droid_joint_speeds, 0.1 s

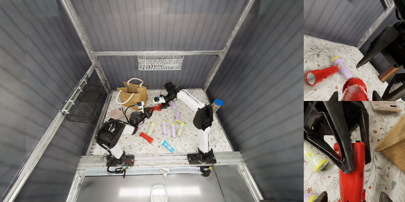R joints 27 121 115 -65 -41 -77, 369 11 192, -8 70 -71, 94 29 18, 55. L joints -28 96 28 69 18 -38, 358 63 178, 71 -71 1, -57 -56 61, 35. Camera -133 62 875, 63 0 -77, -2 -100 -1

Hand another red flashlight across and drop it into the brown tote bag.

[0.22, -0.54, -0.72, -0.28, 0.63, -0.53, 0.40, 0.06, -0.60, 0.25, -1.18, -0.41, 0.24, 0.79]
